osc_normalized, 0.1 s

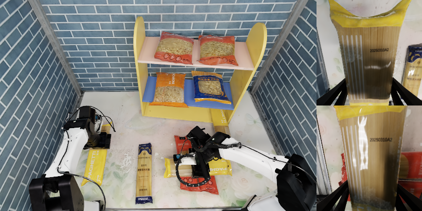R 194 -97 73, -2 25 -97, 100 1 -1, 79. L 286 329 127, 24 0 -97, 1 -100 0, 80. Camera -114 59 882, 64 0 -77, -1 -100 -1

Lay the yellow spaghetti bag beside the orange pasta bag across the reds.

[-0.001, -0.001, -0.035, 0.000, 0.000, 0.000, -0.48, 0.000, 0.000, 0.000, 0.000, 0.000, 0.000, -0.49]
